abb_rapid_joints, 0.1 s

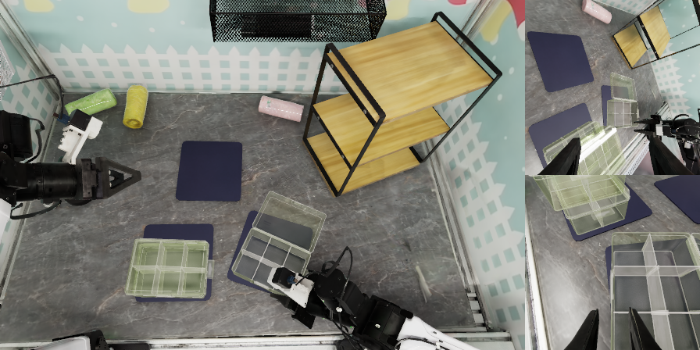R joints 54 49 12 -1 -9 -7, 134 -76 70, 33 72 -62, 91 -42 0, 27. L joints 9 80 85 -73 52 9, 296 220 292, 36 -73 -58, -31 -68 66, 64. Camera -5 -3 863, 47 -5 -88, -2 -100 4
T_ROB_R: MoveAbsJ [53.7,48.6,11.5,-1.2,-8.9,-7.0], vmax, fine, tool0;
T_ROB_R: g_MoveTo 27.4;
T_ROB_L: MoveAbsJ [8.5,79.9,84.5,-72.6,52.0,8.5], vmax, fine, tool0;
T_ROB_L: g_MoveTo 64.3;

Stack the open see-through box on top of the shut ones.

T_ROB_R: MoveAbsJ [54.3,50.6,8.3,3.7,-8.3,-6.4], vmax, fine, tool0;
T_ROB_R: g_MoveTo 28.0;
T_ROB_L: g_MoveTo 65.3;
